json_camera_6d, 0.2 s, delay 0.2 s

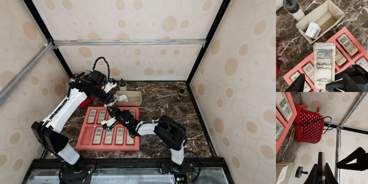R -195 109 806, -77 -46 45, -16 -54 -83, 14. L -188 39 786, 29 28 92, 77 49 -40, 64. Camera 885, 0 -64 -77
{"right": {"position": [-0.195, 0.109, 0.806], "rotation": [-0.622, 0.705, -0.341, -0.161, -0.541, -0.826], "gripper": 0.014}, "left": {"position": [-0.188, 0.039, 0.786], "rotation": [0.565, -0.821, 0.079, 0.774, 0.494, -0.396], "gripper": 0.064}}

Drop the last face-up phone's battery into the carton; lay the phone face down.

{"right": {"position": [-0.194, 0.099, 0.786], "rotation": [-0.613, 0.711, -0.344, -0.113, -0.510, -0.853], "gripper": 0.000}, "left": {"position": [-0.187, 0.040, 0.780], "rotation": [0.556, -0.828, 0.071, 0.778, 0.488, -0.396], "gripper": 0.064}}
